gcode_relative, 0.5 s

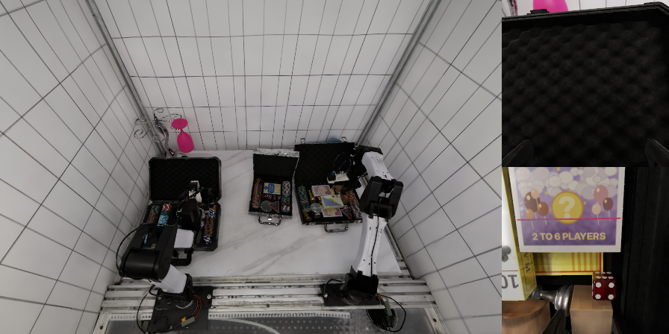R 448 -397 39, -4 23 -97, 100 3 -3, 37. L 392 293 116, 97 10 -22, 8 -99 -8, 93. Camera -117 56 888, 64 0 -77, -2 -100 -1

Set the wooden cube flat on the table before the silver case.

T1 G91 G1 X-0.3 Y-0.1 Z0.0 A-0.1 B-0.1 C0.0 S24.3
